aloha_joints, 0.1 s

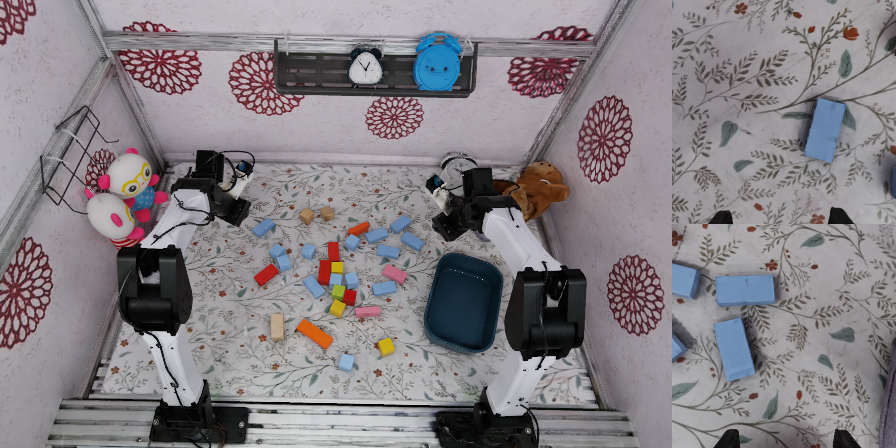R joints 3 106 84 -39 -10 -32, 456 -247 132, 48 19 -86, 58 -80 15, 47. L joints 0 114 93 -42 7 26, 488 280 127, 47 -13 -87, -45 -89 -11, 47. Camera -146 18 981, 57 1 -82, 2 -100 1
[-0.005, 1.987, 1.627, -0.729, 0.124, 0.448, 0.52, 0.051, 1.854, 1.463, -0.677, -0.172, -0.560, 0.52]

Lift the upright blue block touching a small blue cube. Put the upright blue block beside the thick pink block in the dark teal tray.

[-0.046, 2.198, 2.000, -1.098, 0.149, 0.566, 0.51, 0.096, 2.064, 1.802, -1.048, -0.191, -0.692, 0.52]
